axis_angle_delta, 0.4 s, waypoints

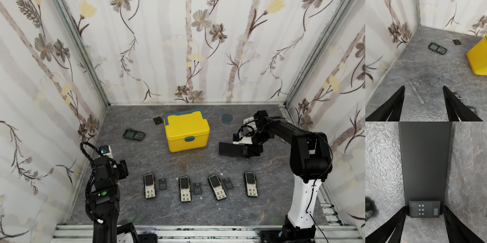R 407 -243 30, 5 24 -97, 98 -18 0, 68. L 279 387 163, 78 20 -59, 25 -97 0, 70. Camera -100 94 904, 63 0 -78, -2 -100 -2

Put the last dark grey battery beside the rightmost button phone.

right position: 0.0 0.0 0.0; rotation: -0.85 -0.52 0.02 0.5; gripper: 5.9
left position: 0.0 0.0 0.0; rotation: -0.68 0.73 0.07 0.1; gripper: 7.0
